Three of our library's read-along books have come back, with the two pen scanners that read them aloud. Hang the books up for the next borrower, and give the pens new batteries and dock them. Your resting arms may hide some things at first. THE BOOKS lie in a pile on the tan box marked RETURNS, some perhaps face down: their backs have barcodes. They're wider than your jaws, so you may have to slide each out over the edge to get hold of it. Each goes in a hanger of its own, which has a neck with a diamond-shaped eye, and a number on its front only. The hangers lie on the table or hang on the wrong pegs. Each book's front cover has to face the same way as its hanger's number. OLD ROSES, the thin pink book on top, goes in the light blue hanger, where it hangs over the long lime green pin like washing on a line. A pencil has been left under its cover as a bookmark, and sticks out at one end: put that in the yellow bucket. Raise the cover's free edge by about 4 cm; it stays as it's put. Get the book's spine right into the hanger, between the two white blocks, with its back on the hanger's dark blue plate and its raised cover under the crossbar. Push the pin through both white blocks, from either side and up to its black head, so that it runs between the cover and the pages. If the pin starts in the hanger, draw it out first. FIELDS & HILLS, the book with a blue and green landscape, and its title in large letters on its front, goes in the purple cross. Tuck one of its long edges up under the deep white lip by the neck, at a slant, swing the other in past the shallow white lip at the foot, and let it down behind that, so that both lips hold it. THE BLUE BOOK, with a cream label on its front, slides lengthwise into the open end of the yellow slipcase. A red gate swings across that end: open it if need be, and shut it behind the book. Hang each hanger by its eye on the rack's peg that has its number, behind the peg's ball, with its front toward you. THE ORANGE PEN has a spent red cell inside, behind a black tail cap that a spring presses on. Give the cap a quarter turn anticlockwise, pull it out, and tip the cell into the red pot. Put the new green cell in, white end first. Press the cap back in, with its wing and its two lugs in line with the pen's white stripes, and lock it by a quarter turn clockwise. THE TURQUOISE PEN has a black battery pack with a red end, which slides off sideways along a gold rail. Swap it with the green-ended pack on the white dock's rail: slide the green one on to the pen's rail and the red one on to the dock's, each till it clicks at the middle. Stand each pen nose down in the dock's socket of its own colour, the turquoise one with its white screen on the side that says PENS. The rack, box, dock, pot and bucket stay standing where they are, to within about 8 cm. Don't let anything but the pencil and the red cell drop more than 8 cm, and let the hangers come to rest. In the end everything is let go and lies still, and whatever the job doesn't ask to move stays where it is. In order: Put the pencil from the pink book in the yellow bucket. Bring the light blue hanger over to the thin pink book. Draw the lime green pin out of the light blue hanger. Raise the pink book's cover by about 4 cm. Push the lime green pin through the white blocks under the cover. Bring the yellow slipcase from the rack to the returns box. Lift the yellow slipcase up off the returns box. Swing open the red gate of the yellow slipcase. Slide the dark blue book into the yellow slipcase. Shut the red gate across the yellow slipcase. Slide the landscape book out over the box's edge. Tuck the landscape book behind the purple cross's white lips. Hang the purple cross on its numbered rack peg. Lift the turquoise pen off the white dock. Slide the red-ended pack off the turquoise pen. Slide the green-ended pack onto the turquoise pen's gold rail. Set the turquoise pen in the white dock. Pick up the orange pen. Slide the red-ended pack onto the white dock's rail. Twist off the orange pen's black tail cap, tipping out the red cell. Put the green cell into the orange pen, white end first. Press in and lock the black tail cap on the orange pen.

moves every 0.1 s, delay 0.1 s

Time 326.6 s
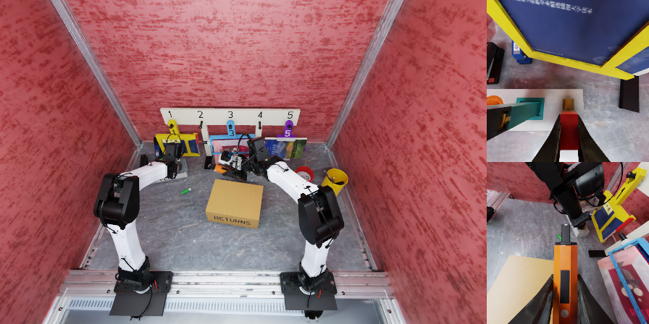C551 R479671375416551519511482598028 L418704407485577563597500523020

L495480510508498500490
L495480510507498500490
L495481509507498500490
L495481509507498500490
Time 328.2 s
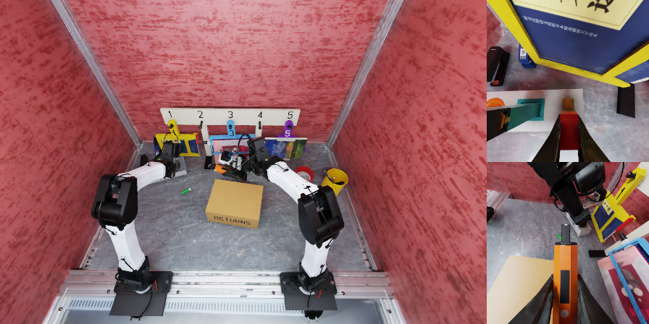C551 R479671375416551519511482598028 L416701408485574566597497526020

L501511498495499503490
L502513498494499503490
L502514498494500503490
L502514498494500503490
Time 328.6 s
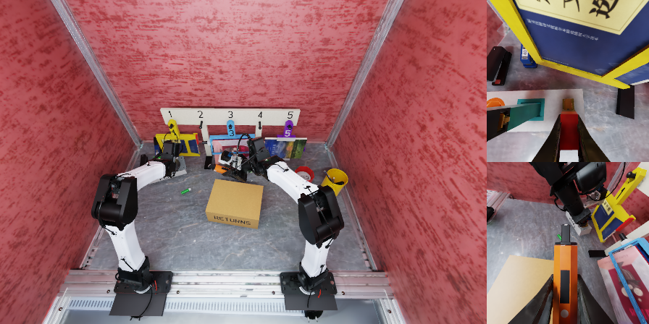C551 R479671375416551519511482598028 L416700409484574565596497527020

L502515498495500503490
L502516497494500503490
L502516497494500503490
L501515497495500503490
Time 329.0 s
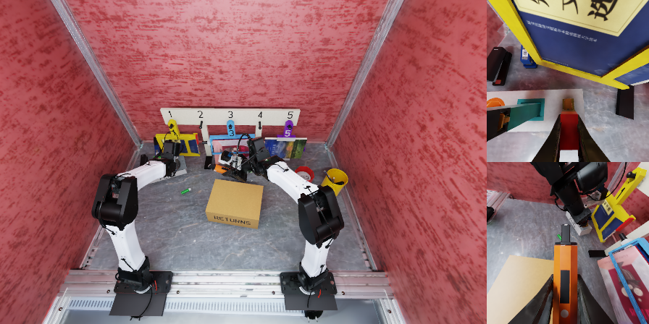C551 R479671375416551519511482598028 L416700409483574565596497527020

L500512497496500502490
L498507497497500501490
L498506497
L498506497
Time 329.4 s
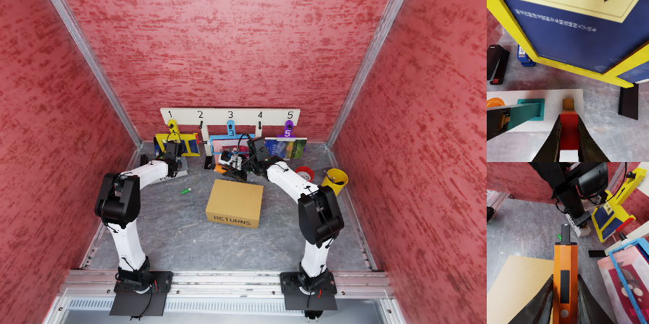C551 R479671375416551519511482598028 L417702409482575563596500527020

L499506496
L500505496
L505504493499505500490
L509503490499510500490
L510502485500514500490
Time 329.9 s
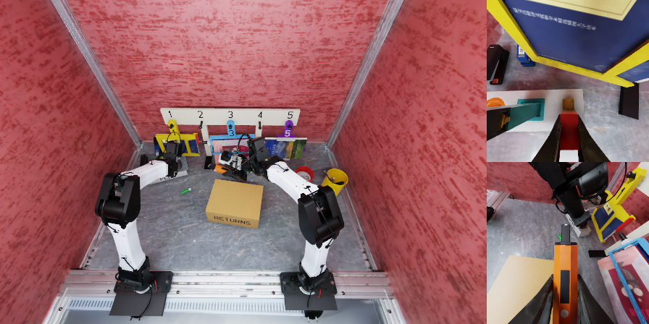C551 R479671375416551519511482598028 L417703409482576563597501526020

L512499482501516498490
L514496478500517496490
L514496477500518496490
L513496477500517496490
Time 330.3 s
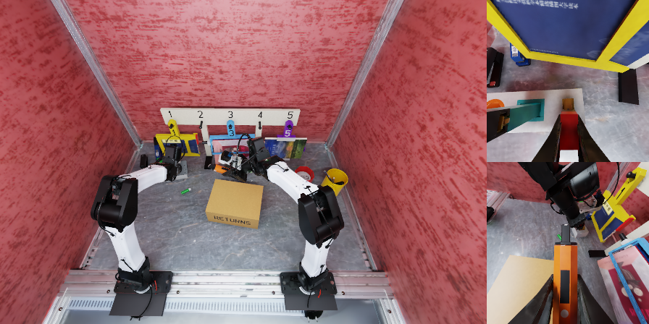C551 R479671375416551519511482598028 L419704405488575565599504515020

L512496479500516496490
L511496483500513496490
L509496485500511496490
L508495485500510496490
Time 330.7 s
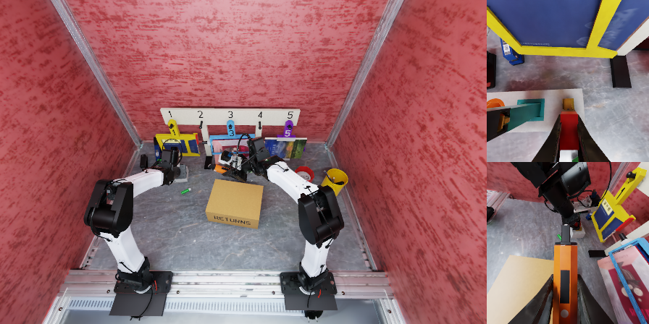C551 R479671375416551519511482598028 L420704400495576565600504504020

L507495485500510496490
L507497488500507498490
L507499491500505500490
L507500493500504499490
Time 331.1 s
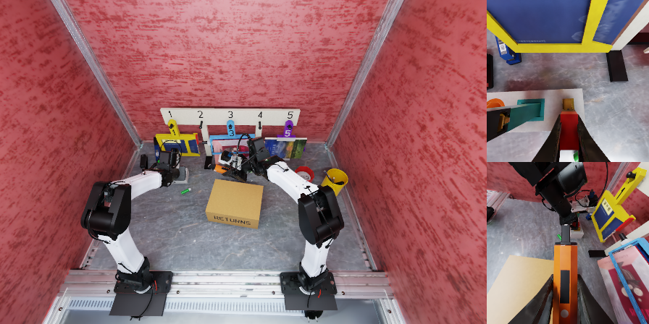C551 R479671375416551519511482598028 L421704398498576565600504500020

L506502493500504499490
L505502493500503499490
L505502493500503499490
L504502493500503499490
L505502493500504499490
L505502493500504499490
L504502493499503499490
L504502494499503499490
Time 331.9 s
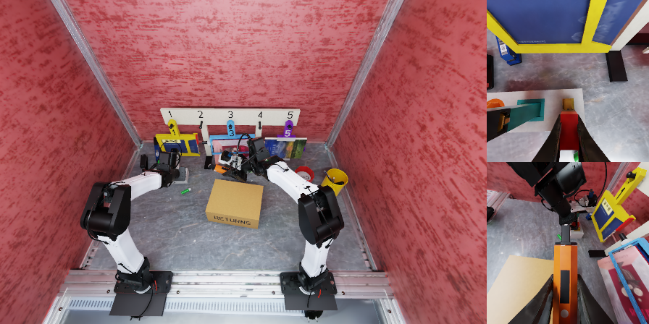C551 R479671375416551519511482598028 L421704398498575566600504499020

L504502495498503499490
L504502495498503499490
L504502496498502499490
L504502496498502499490
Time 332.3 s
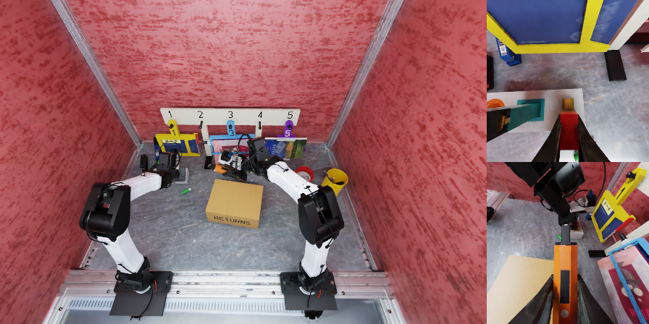C551 R479671375416551519511482598028 L421704398498575566600504498020

L503502496
L502502497
L502502498
L501502499
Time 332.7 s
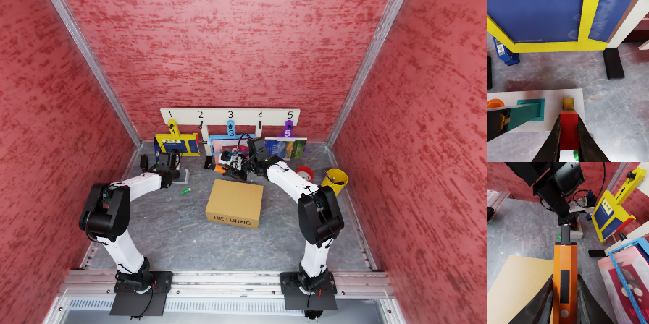C551 R479671375416551519511482598028 L421704397500575566600504496020

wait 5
L498501500500498499527
L497500502500497499527
L497501502500497499522
L497502502500497499500
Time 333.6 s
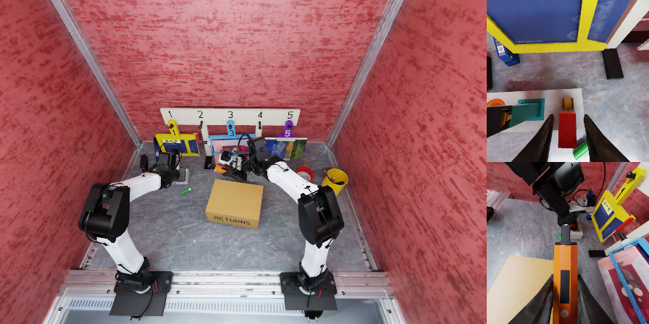C551 R479671375416551519511482598028 L421703397500575566600504496045

L497502502500497498500
L497502502500497498500
L497493487497499500500
L498483471495501501500
L503481471492510506535
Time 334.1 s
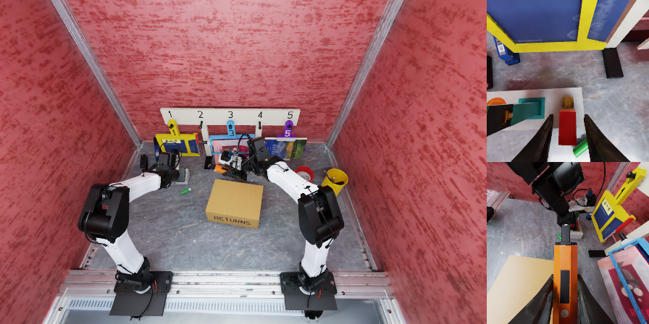C551 R479671375416551519511482598028 L421702395500576565600504496045

L508488477489519510535
L510503487486525514519
L510509493484529516500
L509512498484531517500
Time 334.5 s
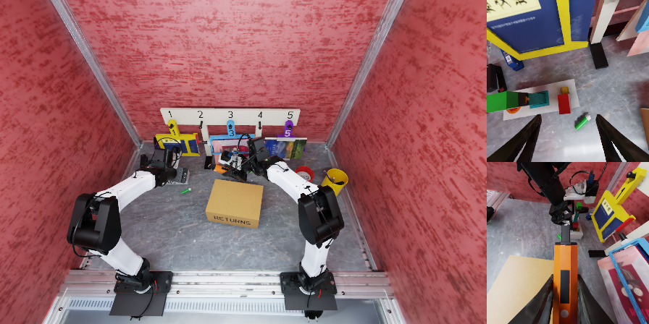C551 R479671375416551519511482598028 L424693390503579562597513479080

L508516500483533518500
L508519500483534518500
L507520499483534517500
L508521498482535517500
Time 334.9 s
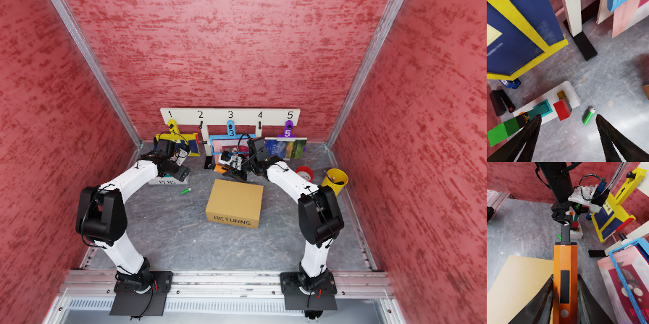C551 R479671375416551519511482598028 L427692393507585552582525449080

L509523496482536517500
L509526494481537517500
L509528492480538517500
L508531492479539517500
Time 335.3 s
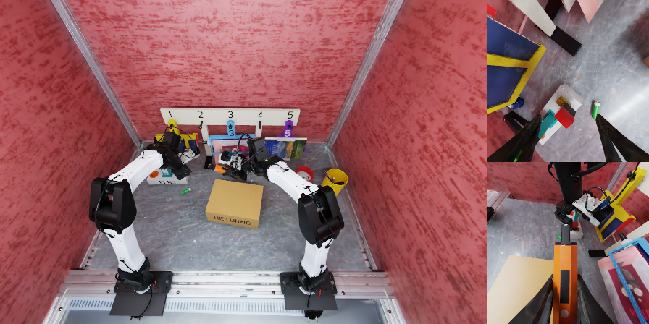C551 R479671375416551519511482598028 L430693395507592539554529421080

L507532491478541517500
L503533492479539516500
L498532493480537515500
L484530494483524510500
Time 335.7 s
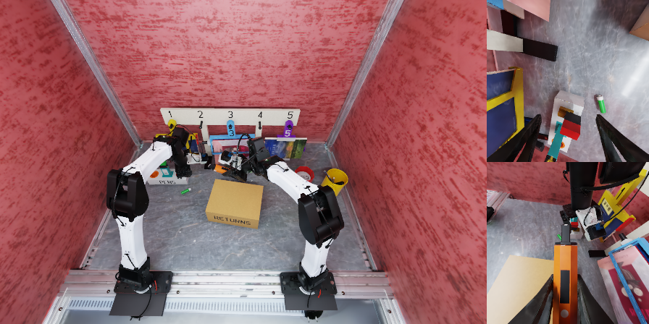C551 R479671375416551519511482598028 L434697397504597524516523404080

L472527495486513506500
L466527494487504504500
L461527496488499502500
L472531497488498501500
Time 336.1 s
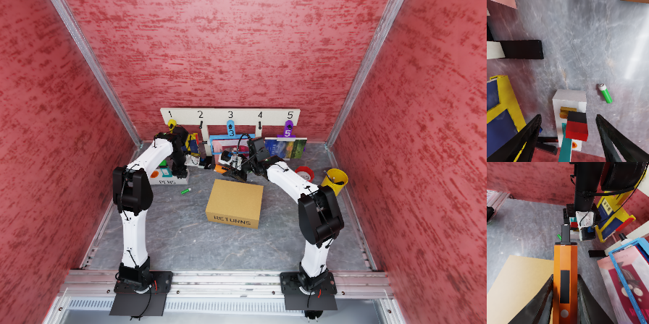C551 R479671375416551519511482598028 L428700398501599516499516401080

L485535495487499501500
L495531494488499500500
L497526492490499500500
L497520491491498499500
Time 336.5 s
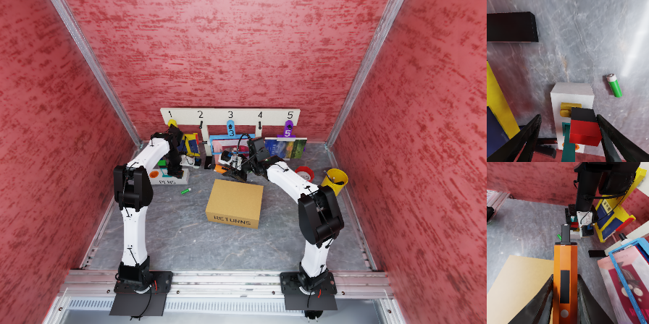C551 R479671375416551519511482598028 L423705399500599512499512401080

L497517492492498499500
L498517492493498499500
L499517493493499499500
L499517492493499499500
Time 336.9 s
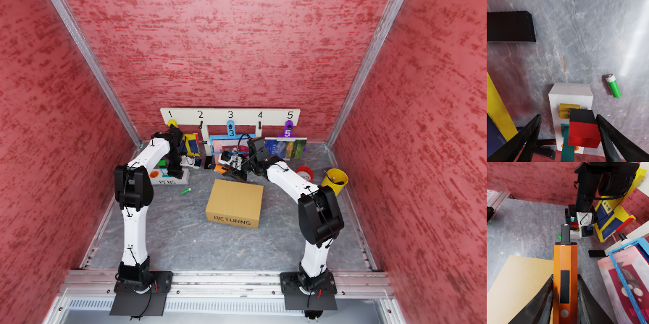C551 R479671375416551519511482598028 L423705399500599510499510401080

L499513494495499500500
L500505497
hold
L500498500
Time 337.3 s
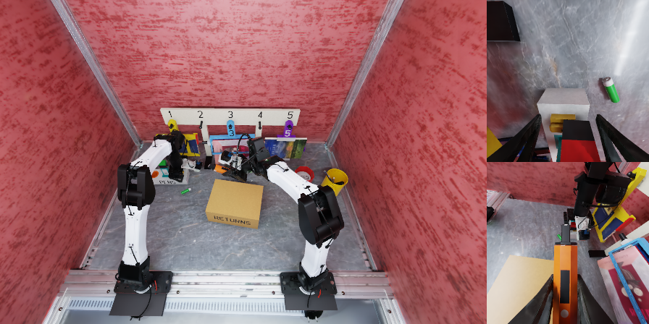C551 R479671375416551519511482598028 L423710397500600505499505400080

L500498500
hold
L500498500
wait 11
L499498501
L499498501
L498498502
L497497502
L496497504
L495497505
L495497505501500500460
L495498504500500500460
L496500503500500500465
